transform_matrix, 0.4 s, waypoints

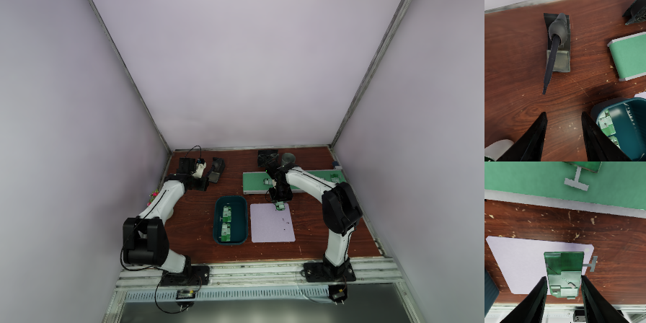R 304 -134 75, -4 -2 -100, 11 -99 2, 44. L 383 254 148, 50 -16 -85, -27 -96 3, 47. Camera -106 35 898, 64 1 -77, -2 -100 -3
right matrix: 0.993 0.107 -0.040 0.304 0.107 -0.994 -0.020 -0.134 -0.042 0.016 -0.999 0.075; gripper: 0.044
left matrix: 0.825 -0.267 0.498 0.383 -0.214 -0.963 -0.161 0.254 0.523 0.027 -0.852 0.148; gripper: 0.047

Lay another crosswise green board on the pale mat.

right matrix: 1.000 0.013 0.007 0.248 0.013 -1.000 -0.003 -0.068 0.007 0.003 -1.000 0.064; gripper: 0.042
left matrix: 0.601 -0.424 0.678 0.451 -0.286 -0.906 -0.313 0.268 0.747 -0.005 -0.665 0.114; gripper: 0.048
